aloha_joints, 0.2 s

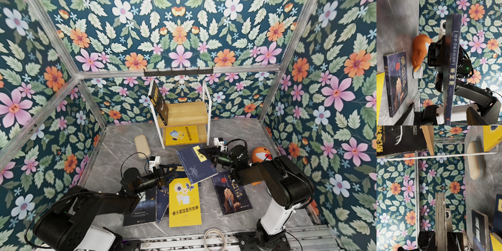R joints 15 99 32 69 -50 91, 347 -78 178, 41 91 0, -1 1 -100, 8. L joints -26 85 16 68 43 -90, 255 53 167, 35 -93 -4, 3 -3 100, 55. Camera -99 0 821, 70 -3 -71, -6 -100 -2
[-0.448, 1.488, 0.285, 1.184, 0.750, -1.577, 0.59, 0.264, 1.735, 0.552, 1.207, -0.879, 1.591, 0.09]

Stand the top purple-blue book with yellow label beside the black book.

[-0.466, 1.527, 0.316, 1.248, 0.735, -1.600, 0.60, 0.264, 1.735, 0.552, 1.207, -0.878, 1.591, 0.00]
